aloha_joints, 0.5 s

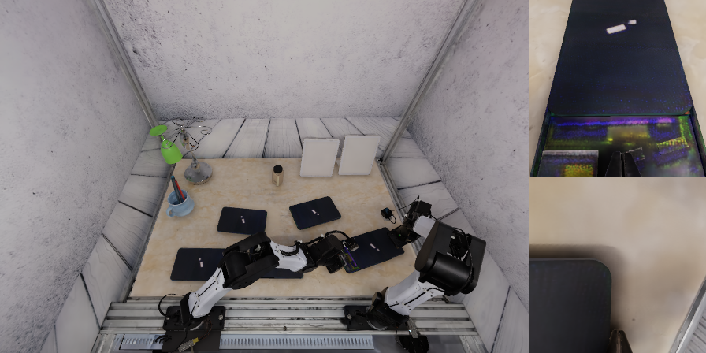R joints -31 97 49 -25 2 -54, 282 -482 15, 25 -19 -95, 35 -90 27, 0. L joints -69 130 78 15 4 1, 205 -239 19, 24 -76 -61, -95 -30 0, 0. Camera -125 54 891, 65 1 -76, 0 -100 -1
[-1.198, 2.272, 1.360, 0.264, 0.067, 0.024, 0.00, -0.535, 1.692, 0.861, -0.440, 0.042, -0.941, 0.00]

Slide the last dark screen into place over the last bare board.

[-1.198, 2.227, 1.365, 0.275, 0.067, 0.023, 0.00, -0.455, 1.594, 0.729, -0.327, 0.134, -0.871, 0.00]
